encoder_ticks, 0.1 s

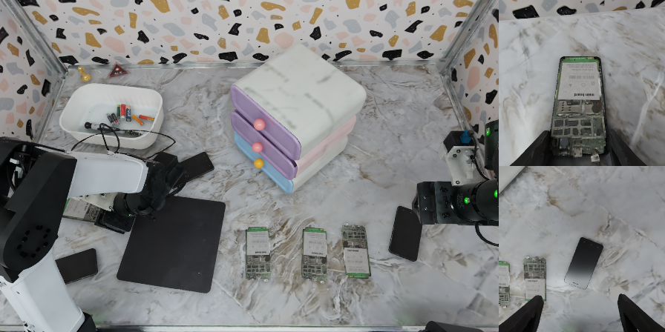R joints -7 66 55 -61 -2 -7, 238 -329 158, 33 -1 -94, 0 -100 1, 72. L joints -20 112 53 -47 -50 -110, 275 342 14, 10 77 -63, 99 -12 0, 56. Camera 7 -5 697, 50 3 -87, 3 -100 -2
1964,2794,2679,1353,2024,1972,72,1823,3327,2648,1519,1482,792,56

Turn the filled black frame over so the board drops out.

1964,2794,2679,1353,2024,1972,72,1817,3282,2667,1423,1500,789,16
